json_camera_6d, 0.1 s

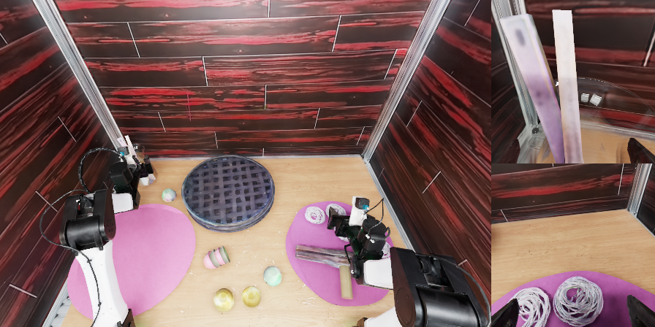R 343 166 803, 4 -50 86, 100 9 1, 94. L -457 -18 964, -22 -63 75, 97 -17 14, 93. Camera 796, -3 -70 -71
{"right": {"position": [0.343, 0.166, 0.803], "rotation": [0.079, -0.861, -0.503, 0.996, 0.088, 0.005], "gripper": 0.094}, "left": {"position": [-0.457, -0.018, 0.964], "rotation": [-0.041, -0.759, -0.650, 0.975, -0.173, 0.141], "gripper": 0.093}}

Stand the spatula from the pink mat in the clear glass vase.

{"right": {"position": [0.343, 0.166, 0.803], "rotation": [0.078, -0.861, -0.503, 0.996, 0.087, 0.005], "gripper": 0.094}, "left": {"position": [-0.456, -0.017, 0.966], "rotation": [-0.050, -0.759, -0.649, 0.975, -0.178, 0.133], "gripper": 0.069}}
